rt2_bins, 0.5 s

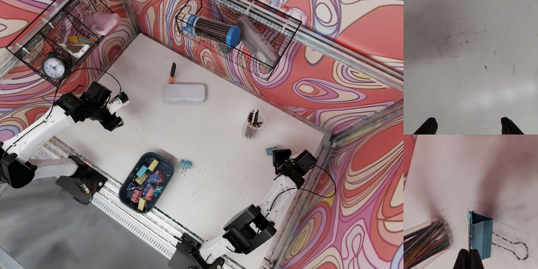R 515 -367 75, 53 34 -78, -56 -55 -62, 1. L 265 279 137, 27 -8 -96, -26 -97 1, 56. Camera 156 -215 1037, 26 16 -95, 53 -85 0

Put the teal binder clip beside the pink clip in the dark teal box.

0 120 136 132 125 130 131 255 128 128 128 128 128 128 101
